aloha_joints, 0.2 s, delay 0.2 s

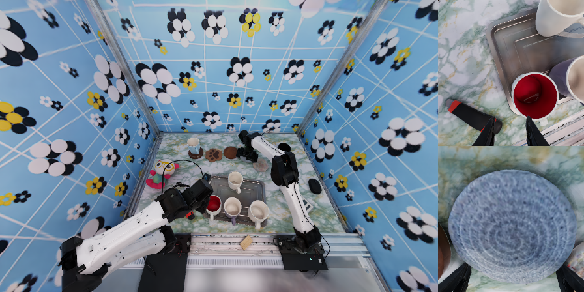R joints 23 147 129 -68 3 41, 477 -116 13, 9 -3 -100, -33 -95 0, 91. L joints -52 56 47 -56 -13 -24, 165 149 155, 41 -19 -89, -43 -90 -1, 34. Camera -46 67 798, 64 1 -77, 0 -100 -1
[-0.914, 0.976, 0.818, -0.976, -0.219, -0.416, 0.37, 0.395, 2.568, 2.260, -1.182, 0.058, 0.720, 0.99]

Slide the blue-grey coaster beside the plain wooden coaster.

[-0.914, 0.976, 0.818, -0.976, -0.219, -0.416, 0.37, 0.386, 2.578, 2.279, -1.173, 0.089, 0.741, 0.99]
